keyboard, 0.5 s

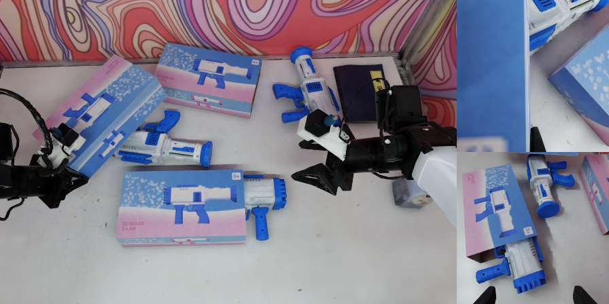R 147 611 325, -77 60 23, 29 2 96, 65. L -294 709 329, 52 76 39, 76 -19 -63, 2. Camera 795, 1 87 49, 100 -2 0

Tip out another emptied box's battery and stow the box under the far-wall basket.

R> x1 L> a4 f17 s5 i5 l6 x2
